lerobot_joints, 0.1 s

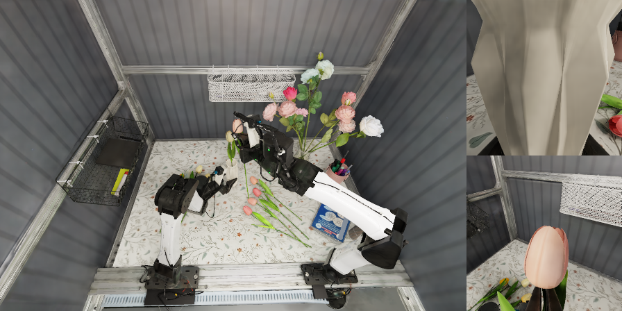R joints 50 89 93 -14 19 4, 352 38 426, 84 51 -17, 52 -86 -3, 4. L joints -18 125 41 77 32 3, 423 75 80, 63 -77 -10, -77 -64 1, 61. Camera -110 74 887, 64 -1 -77, -2 -100 0
{"right_j1.pos": 49.8, "right_j2.pos": 89.3, "right_j3.pos": 93.4, "right_j4.pos": -13.5, "right_j5.pos": 19.2, "right_j6.pos": 4.5, "right_grip.pos": 4, "left_j1.pos": -17.6, "left_j2.pos": 124.5, "left_j3.pos": 41.3, "left_j4.pos": 76.9, "left_j5.pos": 32.5, "left_j6.pos": 2.9, "left_grip.pos": 66}

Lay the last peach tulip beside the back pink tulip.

{"right_j1.pos": 50.0, "right_j2.pos": 84.8, "right_j3.pos": 86.9, "right_j4.pos": -28.8, "right_j5.pos": 9.7, "right_j6.pos": 6.1, "right_grip.pos": 0, "left_j1.pos": -17.6, "left_j2.pos": 124.5, "left_j3.pos": 41.3, "left_j4.pos": 76.9, "left_j5.pos": 32.5, "left_j6.pos": 2.9, "left_grip.pos": 60}
